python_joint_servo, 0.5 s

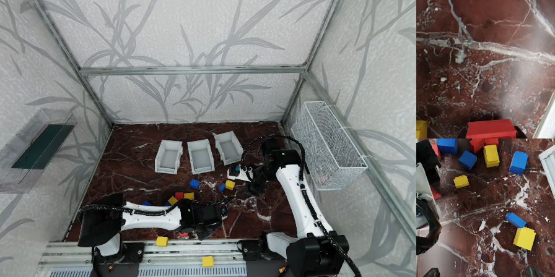R joints 3 70 70 -83 -36 -81, 193 -194 221, 5 58 -81, 100 -7 1, 64. L joints -77 103 61 -28 -3 -11, 90 -66 35, 12 -30 -94, -92 -40 1, 31. Camera -109 -68 886, 63 0 -78, -2 -100 -1
right.servo_j([0.050, 1.225, 1.214, -1.450, -0.633, -1.419])
right.gripper.move(0.064)
left.servo_j([-1.350, 1.795, 1.069, -0.489, -0.058, -0.185])
left.gripper.move(0.031)

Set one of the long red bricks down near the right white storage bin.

right.servo_j([0.131, 1.214, 1.117, -1.269, -0.674, -1.321])
left.servo_j([-1.165, 1.606, 1.006, -0.571, 0.032, 0.049])
left.gripper.move(0.000)
